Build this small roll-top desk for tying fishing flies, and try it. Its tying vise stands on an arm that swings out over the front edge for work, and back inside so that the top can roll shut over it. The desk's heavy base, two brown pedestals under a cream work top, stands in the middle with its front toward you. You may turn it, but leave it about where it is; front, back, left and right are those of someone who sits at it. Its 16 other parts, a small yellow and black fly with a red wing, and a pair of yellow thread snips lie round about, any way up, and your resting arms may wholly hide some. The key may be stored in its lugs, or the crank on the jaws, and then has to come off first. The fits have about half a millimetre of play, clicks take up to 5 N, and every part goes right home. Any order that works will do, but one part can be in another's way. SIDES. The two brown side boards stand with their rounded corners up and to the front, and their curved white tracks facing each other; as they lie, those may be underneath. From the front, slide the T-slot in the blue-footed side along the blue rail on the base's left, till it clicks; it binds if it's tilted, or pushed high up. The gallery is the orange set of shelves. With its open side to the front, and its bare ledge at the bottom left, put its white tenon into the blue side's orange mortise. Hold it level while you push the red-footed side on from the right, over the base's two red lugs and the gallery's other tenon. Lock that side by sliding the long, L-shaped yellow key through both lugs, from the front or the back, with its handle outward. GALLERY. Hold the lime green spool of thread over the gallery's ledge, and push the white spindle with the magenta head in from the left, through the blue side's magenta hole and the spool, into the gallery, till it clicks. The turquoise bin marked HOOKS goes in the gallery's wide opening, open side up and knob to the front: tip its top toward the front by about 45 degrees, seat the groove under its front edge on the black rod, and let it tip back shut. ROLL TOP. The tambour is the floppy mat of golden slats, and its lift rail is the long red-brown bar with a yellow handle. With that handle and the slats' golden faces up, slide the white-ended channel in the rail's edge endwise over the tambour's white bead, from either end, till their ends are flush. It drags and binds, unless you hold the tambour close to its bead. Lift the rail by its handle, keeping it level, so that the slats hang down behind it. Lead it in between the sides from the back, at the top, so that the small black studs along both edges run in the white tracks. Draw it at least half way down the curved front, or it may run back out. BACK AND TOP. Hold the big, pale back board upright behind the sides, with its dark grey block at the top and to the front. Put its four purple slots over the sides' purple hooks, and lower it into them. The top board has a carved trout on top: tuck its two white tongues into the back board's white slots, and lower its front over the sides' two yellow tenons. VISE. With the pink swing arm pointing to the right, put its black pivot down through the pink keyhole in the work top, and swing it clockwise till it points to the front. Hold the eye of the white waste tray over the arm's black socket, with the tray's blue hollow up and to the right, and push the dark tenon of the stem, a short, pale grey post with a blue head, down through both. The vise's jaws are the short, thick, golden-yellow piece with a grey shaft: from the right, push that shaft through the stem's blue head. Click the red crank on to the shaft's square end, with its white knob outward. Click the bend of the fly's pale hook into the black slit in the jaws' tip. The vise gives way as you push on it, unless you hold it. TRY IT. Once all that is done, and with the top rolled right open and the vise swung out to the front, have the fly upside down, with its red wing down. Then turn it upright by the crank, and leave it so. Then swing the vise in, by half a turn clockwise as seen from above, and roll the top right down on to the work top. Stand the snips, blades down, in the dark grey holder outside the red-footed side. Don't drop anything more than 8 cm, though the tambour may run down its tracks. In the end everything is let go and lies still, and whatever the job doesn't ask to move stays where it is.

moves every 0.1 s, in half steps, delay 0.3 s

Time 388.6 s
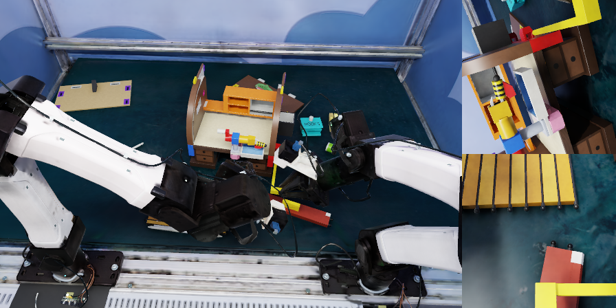C548 R533656363426566511517502599010 L514637360537540584463589474051

L511518518511490499500
L511520518511490499500
L507516517510492498500
L501512514510492501500
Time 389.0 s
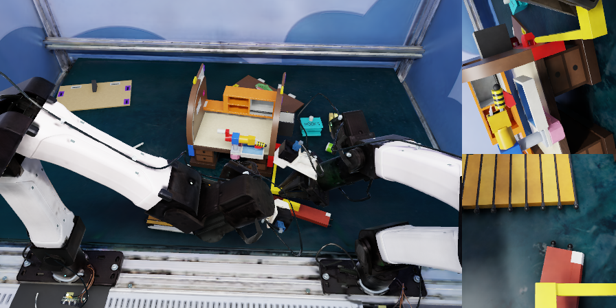C548 R533656363426566511517502599010 L516639361537539584465590474051

L498510511510492501500
L499510510509492502500
L496510510509492502500
L496510510509492505500
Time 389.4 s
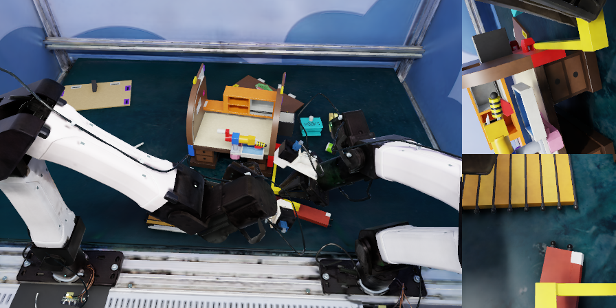C548 R533656363426566511517502599010 L518639362537538585467591474051

L495510509507492504500
L496504507506494503500
L499498504
L500496503
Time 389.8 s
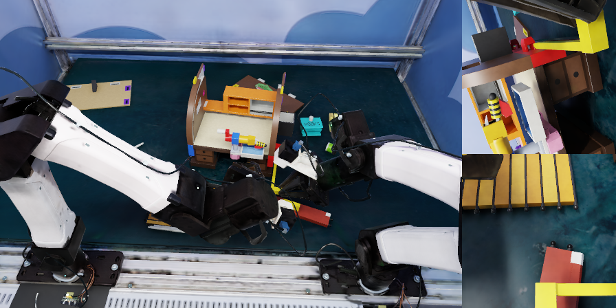C548 R533656363426566511517502599010 L518640362536536586466591475051

hold
hold
hold
hold
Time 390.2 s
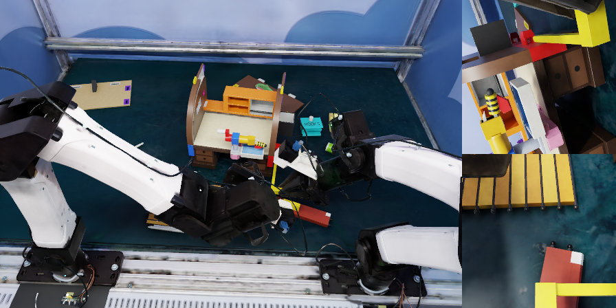C548 R533656363426566511517502599010 L517641363533535588466591477051

R499498507
R496496513
R498496511
R499500507
R499502501
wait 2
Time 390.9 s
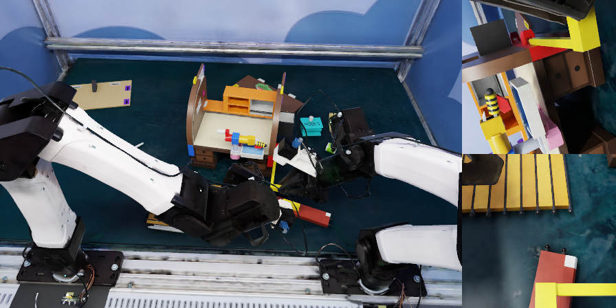C548 R532655364425565512517501599010 L517641363533535588466591477051

hold
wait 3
R500502503
R502502504
R502502507
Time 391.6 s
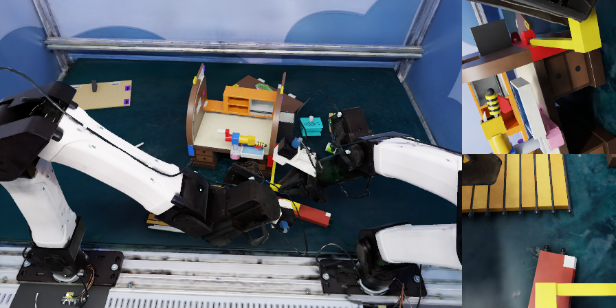C548 R532655364425566512517501599010 L517640363533535588466591477051

R502500510
R503498511
R503498511
R502496513
R502496513
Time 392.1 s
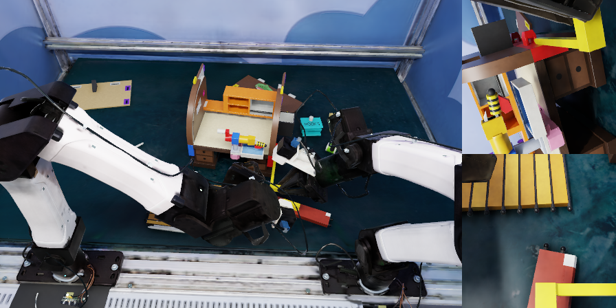C548 R532656365426566511517503599010 L517640363533534588467591477051

R502494513
R502494515
R502494518
R504494520507500501491
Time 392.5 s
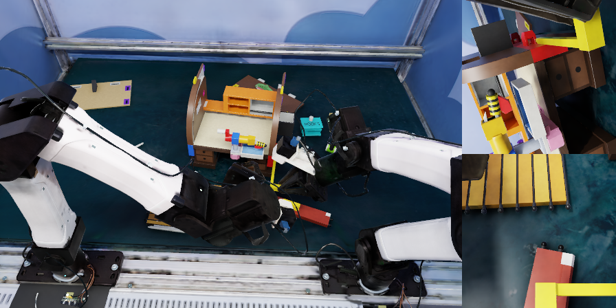C548 R532656365426567510516504599010 L517640363534535588467591477051

R502492518507500501491
R502492513507500501491
R502492513507500501491
R502492513507500501491
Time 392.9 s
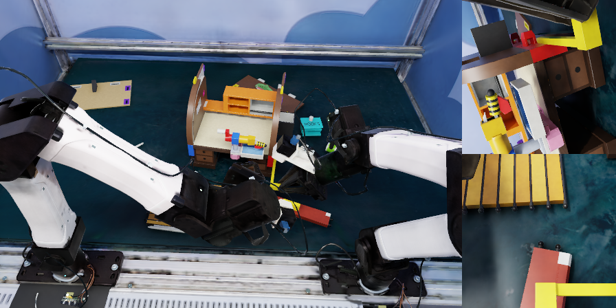C548 R532657366426567509516505599010 L517641363534535588466591477051

R502492513507500501491
R502492513507500501491
R501492511507500501491
R499492510507498501491
R499490510506498503491
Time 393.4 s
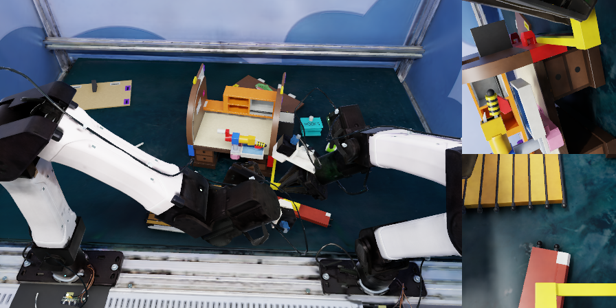C548 R533657366426567509516505599010 L517641363534535588466591477051

R499490510506498503491
R498490509506500503491
R496490507506500503491
R496490507506500503491
